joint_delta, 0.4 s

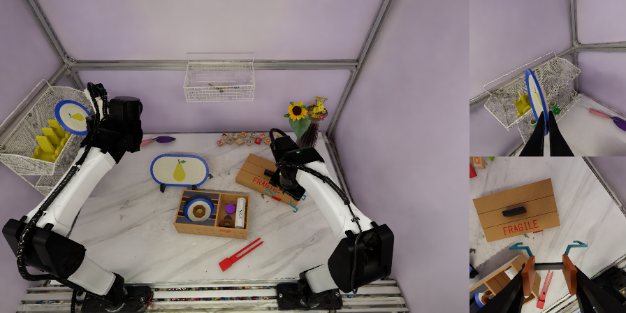R joints 16 83 78 -71 14 54, 290 -253 196, 26 -17 -95, -62 -78 -4, 62. L joints -17 92 96 -35 -73 -10, 403 350 413, 52 84 -15, 78 -54 -31, 4. Camera -125 -61 881, 63 -2 -77, -2 -100 0

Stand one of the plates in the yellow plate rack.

R503498497480506501499 L550590620545483421496
